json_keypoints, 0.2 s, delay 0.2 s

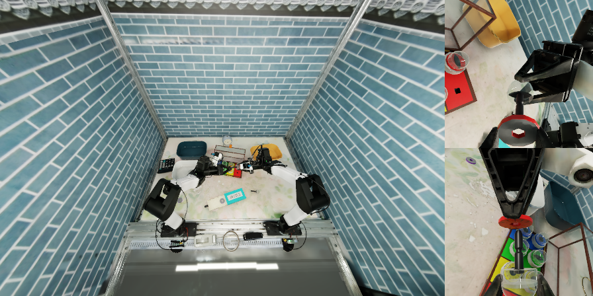R 333 -59 154, 13 90 -41, 86 10 50, 30. L 313 10 164, 25 -93 -26, -42 -35 84, 33. Camera -107 61 891, 63 -1 -77, -1 -100 1
{"right": {"points": [317.5, -167.1, 202.4, 311.4, -61.1, 141.1, 354.7, -56.1, 166.0]}, "left": {"points": [283.0, 121.4, 195.4, 302.1, 0.4, 186.2, 324.7, 19.1, 141.5]}}

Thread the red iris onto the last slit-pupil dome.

{"right": {"points": [317.8, -167.0, 202.8, 316.3, -60.5, 144.1, 350.2, -56.6, 163.5]}, "left": {"points": [286.3, 118.4, 196.0, 307.9, -0.9, 183.1, 326.3, 14.2, 146.9]}}
